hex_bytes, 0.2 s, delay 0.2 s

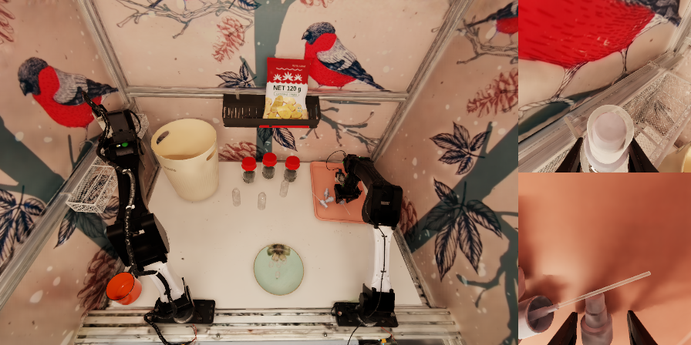R 418 896 613, 0 100 -6, 100 0 10, 44. L -482 524 598, -71 38 58, 64 3 77, 35. Camera 916, 2 75 66, 100 -3 0

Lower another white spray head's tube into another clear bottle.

800800800800800800E46800800800800800800DB1
